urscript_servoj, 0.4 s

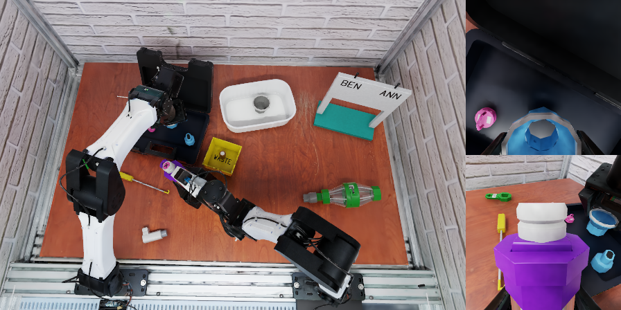R joints 56 111 48 44 2 -7, 291 116 100, 56 76 -34, 83 -55 13, 46. L joints -17 132 112 -55 -11 -32, 500 180 67, 31 10 -95, 28 -96 -1, 62. Camera 67 -30 911, 34 0 -94, 2 -100 1
servoj([0.9832, 1.9459, 0.8433, 0.7695, 0.0410, -0.1303]) # right
rq_move(123) # right
servoj([-0.2955, 2.2952, 1.9610, -0.9546, -0.1912, -0.5605]) # left
rq_move(78) # left

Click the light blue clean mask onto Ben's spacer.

rq_move(253) # right
servoj([-0.2824, 2.0881, 1.9953, -1.2158, -0.0536, -0.6149]) # left
rq_move(195) # left
